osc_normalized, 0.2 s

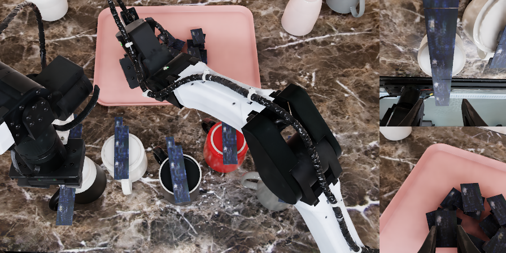R 465 96 49, 64 32 -70, 45 -89 0, 26. L 159 194 153, -17 0 -99, 2 -100 0, 47. Camera 5 -9 787, 38 -1 -93, 1 -100 2

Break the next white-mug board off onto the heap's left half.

[0.000, 0.000, 0.000, 0.000, 0.000, 0.000, 0.14, 0.000, 0.000, 0.000, 0.000, 0.000, 0.000, -0.02]
